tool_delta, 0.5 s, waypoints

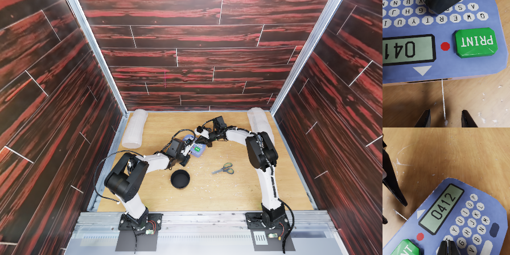R 34 809 547, -86 52 0, 1 2 100, 0. L -32 842 463, 40 78 48, 77 -1 -63, 28. Camera 876, 0 77 63, 100 1 0

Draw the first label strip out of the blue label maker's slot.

R462493509501491508500 L500499500500500500472
